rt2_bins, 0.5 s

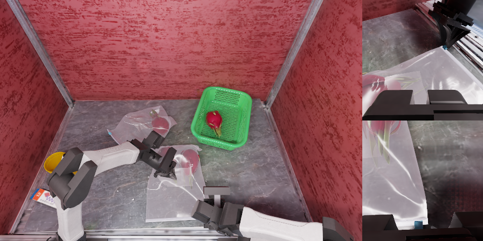R 92 -188 18, 49 3 -87, 1 -100 -3, 28. L 254 -41 49, -31 -77 -56, -91 41 -6, 0. Camera -119 -61 886, 64 -1 -77, 0 -100 1

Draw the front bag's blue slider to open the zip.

0 118 131 149 120 126 138 139 128 116 156 135 129 131 255
